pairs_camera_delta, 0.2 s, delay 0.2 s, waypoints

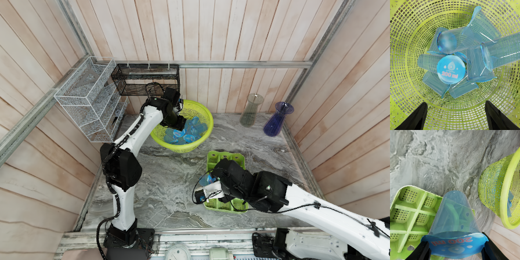R 75 195 594, -37 17 91, -29 -95 5, 56. L -96 -23 802, 15 28 95, 93 28 -22, 71. Camera 799, 0 -64 -77

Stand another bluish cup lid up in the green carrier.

R: position x=+26 y=+13 z=-2 rotation rx=-3.7 ry=+1.9 rz=-23.6 grip=-41 | L: rotation rx=-0.6 ry=-0.2 rz=+0.1 grip=-1
